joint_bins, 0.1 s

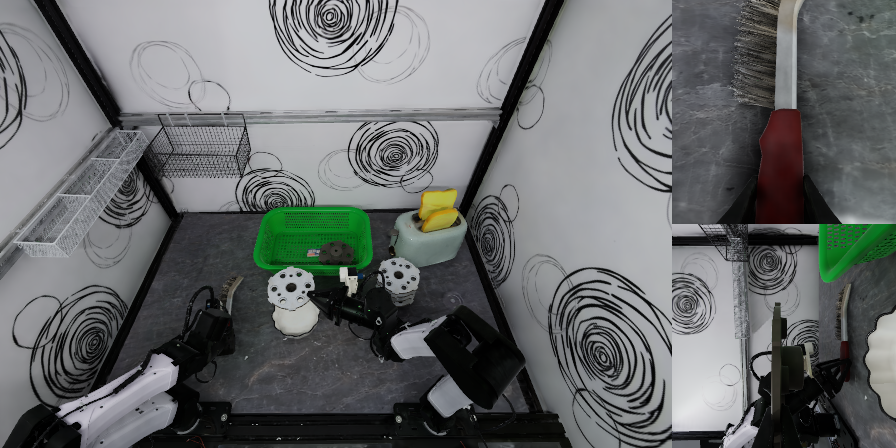R joints 39 86 20 67 -30 92, 240 1 183, 36 93 1, -1 1 -100, 6. L joints -25 50 11 -21 -18 -28, 203 268 14, 57 8 -82, 14 -99 1, 31. Camera -148 -69 882, 67 1 -74, 0 -100 -1

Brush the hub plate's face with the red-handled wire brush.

128 128 128 128 128 128 0 125 118 137 109 129 124 0
